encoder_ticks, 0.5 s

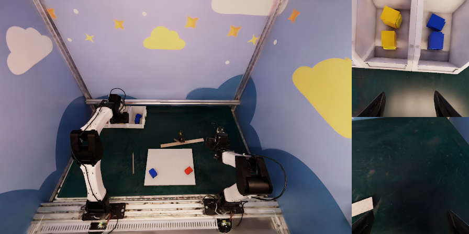R joints -1 84 29 18 8 8, 368 -337 60, 77 -16 -62, -22 -97 -2, 97. L joints -2 119 105 -52 -1 -5, 496 283 130, 41 1 -91, 4 -100 1, 66. Camera -156 -26 891, 67 -5 -74, -4 -100 3
2036,3008,2378,2255,2141,2136,97,2021,3401,3246,1460,2035,1994,66

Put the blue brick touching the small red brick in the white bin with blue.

2036,3008,2378,2255,2141,2136,97,1913,3232,3035,1501,1944,1796,68
